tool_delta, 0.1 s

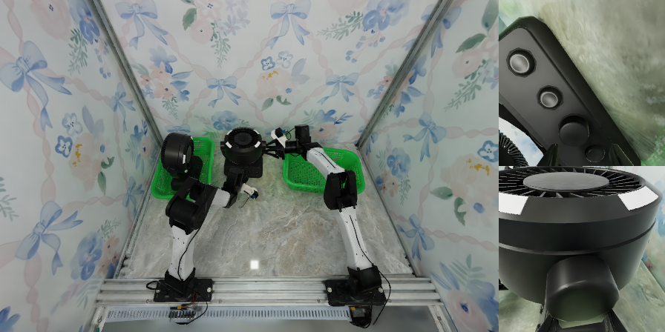R 85 731 691, -97 23 12, 12 -1 99, 35. L -41 835 602, 17 52 83, -58 74 -35, 41. Camera 882, 0 78 63, 100 0 0

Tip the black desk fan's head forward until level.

R500500500500500500465 L510487449504502484501
